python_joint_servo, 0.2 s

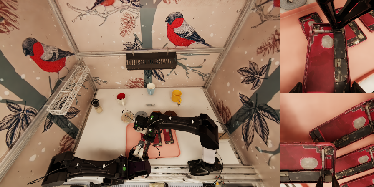R joints 60 109 86 -63 1 1, 184 17 92, 3 6 -100, 86 -51 0, 12. L joints -91 60 25 -27 -39 -51, 103 84 80, 62 -35 -70, -50 -87 0, 66. Camera -104 80 863, 67 -4 -74, -11 -99 -4
right.servo_j([1.054, 1.897, 1.493, -1.092, 0.014, 0.021])
right.gripper.move(0.012)
left.servo_j([-1.591, 1.050, 0.430, -0.469, -0.676, -0.892])
left.gripper.move(0.066)

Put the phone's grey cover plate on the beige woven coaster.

right.servo_j([1.054, 1.912, 1.489, -1.088, 0.017, 0.021])
right.gripper.move(0.011)
left.gripper.move(0.025)
